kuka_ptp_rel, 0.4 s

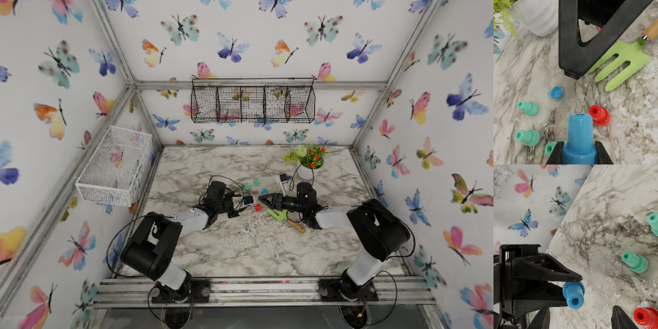R joints 30 100 38 43 -38 41, 318 -8 126, 35 90 -24, 48 -40 -78, 46. L joints -25 89 37 17 30 49, 311 65 101, 42 -76 -50, -88 -20 -43, 25. Camera -128 75 887, 64 -1 -77, -1 -100 1

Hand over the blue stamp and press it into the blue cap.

R: PTP_REL {A1 0.28, A2 0.85, A3 -0.55, A4 1.49, A5 0.24, A6 0.79}
R: GRIP(45.9)
L: PTP_REL {A1 -0.10, A2 0.31, A3 -0.05, A4 -0.43, A5 -0.03, A6 -0.01}
L: GRIP(14.5)
